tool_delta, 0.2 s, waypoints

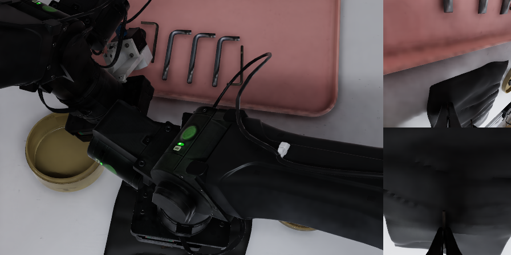R 0 679 197, -8 100 5, 99 8 -13, 2. L -43 683 318, 50 86 -10, 85 -51 -15, 0. Camera 701, 2 90 44, 100 -3 0

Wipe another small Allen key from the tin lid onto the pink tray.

R479511487496494502498 L500496502503500500500
